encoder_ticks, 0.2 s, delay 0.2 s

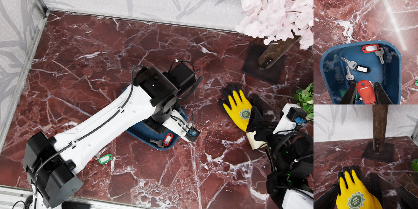R joints -4 86 20 45 -9 2, 385 -309 115, 94 8 -32, 5 -99 -9, 88. L joints -39 124 112 -76 9 78, 306 10 115, -9 -14 -99, -88 48 1, 25. Camera 158 15 766, 30 4 -95, 14 -99 1
2001,3022,2281,2564,1941,2074,88,1599,3453,3317,1178,2151,2940,25

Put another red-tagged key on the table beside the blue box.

2001,3022,2281,2564,1941,2074,88,1607,3426,3350,1112,2153,2943,22
